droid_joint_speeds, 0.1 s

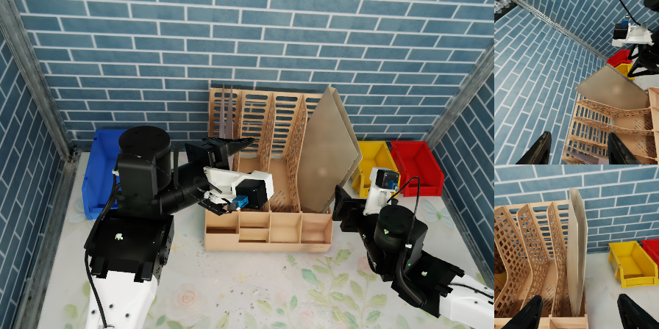R joints 35 82 54 13 35 13, 409 -136 257, 97 -2 -23, -4 -100 -7, 70. L joints -9 78 85 -19 49 66, 352 119 435, 52 -85 -13, -51 -18 -84, 52. Camera 2 200 861, 62 -14 -77, -9 -99 10

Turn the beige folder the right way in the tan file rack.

[-0.02, 0.00, -0.02, 0.07, -0.04, 0.00, 0.21, 0.00, 0.00, 0.00, 0.00, 0.00, 0.00, 0.41]
